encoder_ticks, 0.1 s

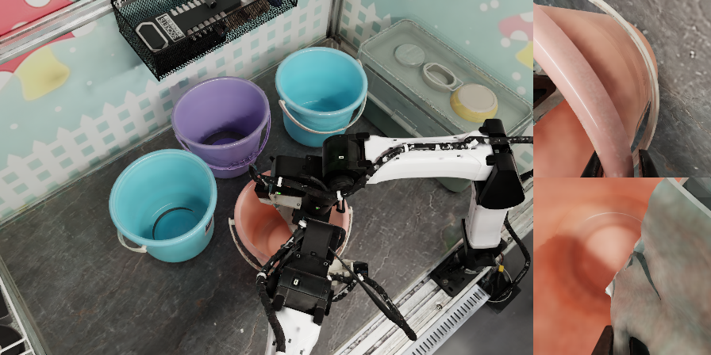R joints 48 107 98 -71 4 12, 270 -22 147, 18 7 -98, 59 -81 5, 9. L joints -57 73 65 -53 -9 73, 196 64 170, 40 -30 -87, -70 51 -50, 19. Camera 7 286 962, 41 -32 -86, -62 -79 0
2600,3267,3164,1235,2096,2182,9,1402,2882,2783,1441,1941,2883,19

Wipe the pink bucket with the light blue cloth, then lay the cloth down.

2571,3296,3224,1193,2101,2158,0,1398,2881,2789,1435,1924,2876,7
